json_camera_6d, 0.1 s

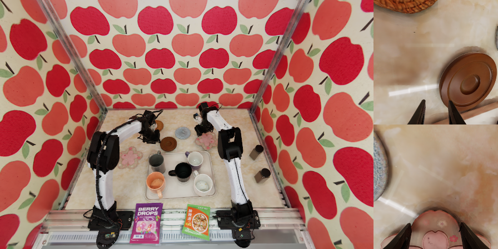R 104 59 1054, -11 53 84, 85 -38 35, 65. L -187 110 983, 29 51 81, 96 -21 -21, 29. Camera 868, 1 -64 -77
{"right": {"position": [0.104, 0.059, 1.054], "rotation": [-0.509, -0.757, 0.410, 0.853, -0.382, 0.355], "gripper": 0.065}, "left": {"position": [-0.187, 0.110, 0.983], "rotation": [-0.067, -0.833, 0.550, 0.955, -0.212, -0.206], "gripper": 0.029}}

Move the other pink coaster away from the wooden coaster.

{"right": {"position": [0.102, 0.038, 1.044], "rotation": [-0.505, -0.778, 0.373, 0.854, -0.390, 0.344], "gripper": 0.061}, "left": {"position": [-0.176, 0.108, 0.978], "rotation": [-0.061, -0.835, 0.547, 0.945, -0.224, -0.237], "gripper": 0.028}}
